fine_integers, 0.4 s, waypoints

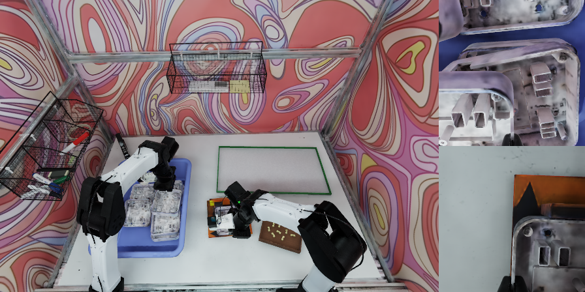R 215 -70 35, -4 34 -94, 100 8 -1, 2. L 377 174 83, 1 0 -100, 100 -10 1, 2. Camera -100 -44 873, 66 1 -75, -1 -100 -3
21519,-7047,3505,-19415,-20986,-3293,209,37727,17400,8263,23213,21095,43,184

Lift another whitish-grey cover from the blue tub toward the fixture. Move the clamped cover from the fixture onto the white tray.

20684,-7236,3639,-19504,-20935,-3440,0,36839,17797,11317,23350,21046,41,0
